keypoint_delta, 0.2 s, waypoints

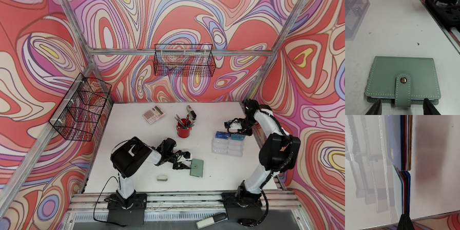R 426 753 473, 1 100 7, 15 -7 99, 0. L 103 848 311, 88 45 -15, -15 -2 -99, 43. Camera 888, 0 77 63, 100 -1 0

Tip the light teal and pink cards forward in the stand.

R500507497500500502500500502 L500500500501500504500499496
